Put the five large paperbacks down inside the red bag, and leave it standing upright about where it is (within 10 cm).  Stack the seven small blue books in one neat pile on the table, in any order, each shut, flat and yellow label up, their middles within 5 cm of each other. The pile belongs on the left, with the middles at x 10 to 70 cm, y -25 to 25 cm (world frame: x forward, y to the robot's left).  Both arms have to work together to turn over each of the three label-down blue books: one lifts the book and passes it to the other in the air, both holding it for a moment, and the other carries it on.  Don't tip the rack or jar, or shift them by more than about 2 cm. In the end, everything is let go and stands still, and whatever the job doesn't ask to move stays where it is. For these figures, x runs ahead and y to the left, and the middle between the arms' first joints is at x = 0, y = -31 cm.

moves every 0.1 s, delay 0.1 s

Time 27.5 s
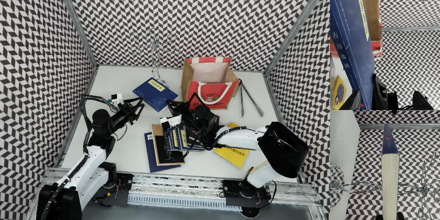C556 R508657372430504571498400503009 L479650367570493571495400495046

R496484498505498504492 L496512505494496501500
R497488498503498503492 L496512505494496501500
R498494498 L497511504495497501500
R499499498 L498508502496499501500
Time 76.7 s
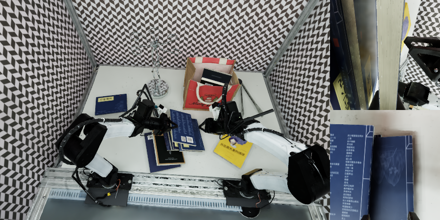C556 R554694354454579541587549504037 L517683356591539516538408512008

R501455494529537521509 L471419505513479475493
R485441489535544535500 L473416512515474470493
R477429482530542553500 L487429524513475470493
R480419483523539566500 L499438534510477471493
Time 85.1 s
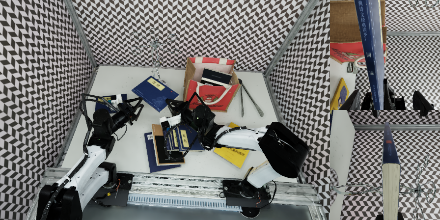C556 R507655372429500570499400500008 L477652368567496574496400499046

R499495499 L500503500
R500497499 L500503500
L500502500
L500502500
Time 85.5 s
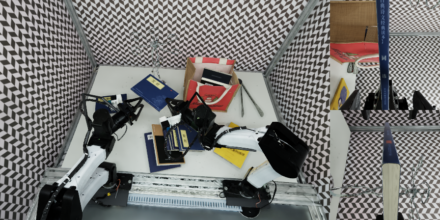C556 R507653372429497570502400498008 L477653368567497574496400499046

R500503499
R500503500
R501504500
R501503500
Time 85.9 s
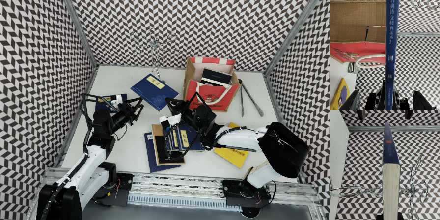C556 R507653372429497570502400498008 L477653368567498574496400500046

R500503500
R500504500
R501503500
R501503500
R501502500
R501502500
R501502500 L499497504502498499500
R500502500 L498494508503496499500
R500502499 L503492513504495498500
L507489517504495498500
L512488518504497498488
L513488518504498498488
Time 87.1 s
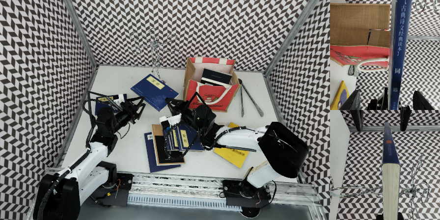C556 R507653372429497570502400498008 L480654372565499576496400502042

L511490512504500499470
L509493507503501499477
L504492503503501499477
L503495501503501500488
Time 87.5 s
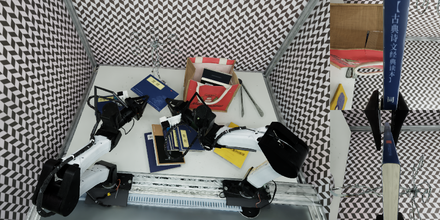C556 R507654372429498570502400499008 L484654375566499575496400502009

L501495500502500500493
L501495500502500499493
R500499500501500499524 L501495500502500499493
R500499500501500499524 L501495500
R507501494499500500533 L501496501
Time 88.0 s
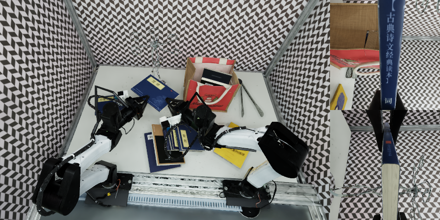C556 R507653372429497570502400498031 L484654375566499575496400502008

R514504487496501501516 L500495501
R527513476491501500508 L492502502500497501493
R536520470487501500500 L485508502499494502493
R539535467473501500500 L470521509495487504493
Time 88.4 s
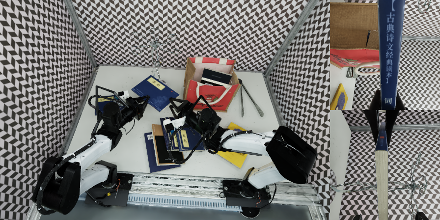C556 R514653366429498570504400501046 L483655376566499575496400503008

R539548468461502501500 L456534516491481506493
R534551475448504506500 L439541524489473508493
R533554482439507509500 L428541529488468508493
R531557486432511512495 L421537531489466508493
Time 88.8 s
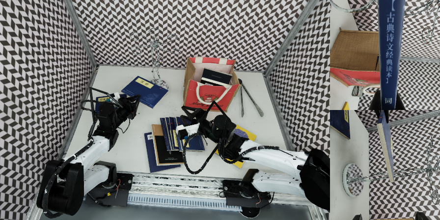C556 R526660358431516570514407534046 L467661383545508589498400509008

R530555486430514514495 L418535530490465508493
R529553485428519515495 L419535528489466508493
R529555484427522516500 L420532528490466508493
R529552483427526517500 L427526528492470506493
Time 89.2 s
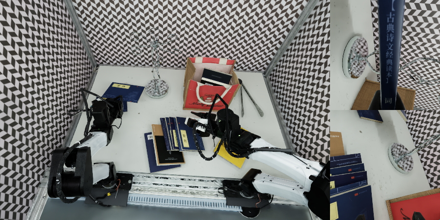C556 R537673357438547563536446576040 L441676391510525596498403525008

R528549482428530519500 L433522526494473505493
R528543481429534520500 L451522518496481503493
R527538482431537520500 L467524511498488501493
R528536484433539520495 L484523505501495500493
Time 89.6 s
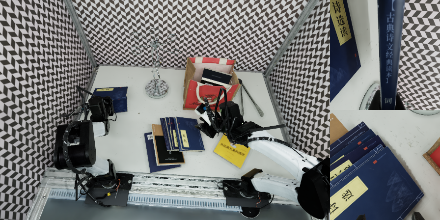C556 R547686355445570545568507573040 L425686398487535593494406534008

R528535485434541519495 L494520503503499500493
R527531488444537516500 L498519500504500500493
R524527491453532512500 L500523497502500500493
R516518492468521507500 L500522495500500499514
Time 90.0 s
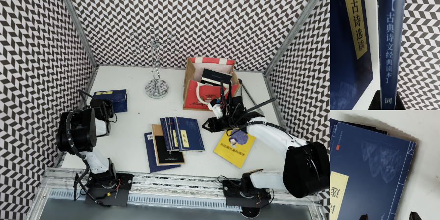C556 R556695354448581526585546526035 L423695399486535593494406535008

R511512493479512504500 L500519495499500499510
R504506492488505502500 L500508495501501500521
R502504492491502501500 L501506494500501500512
R500503492493500501500 L503508488500502500507
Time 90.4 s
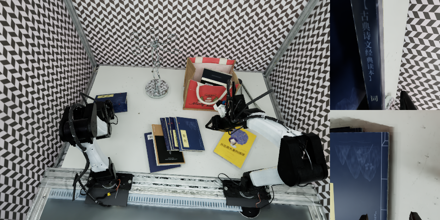C556 R559698354449583523586550512035 L423697399486533593494406533030

R500503492493500501500 L504513483500503501500
R500503492493500501500 L505522471497503500500
R500502492493500501500 L506528463493503500500
R500503492493500501500 L506524455489502500500
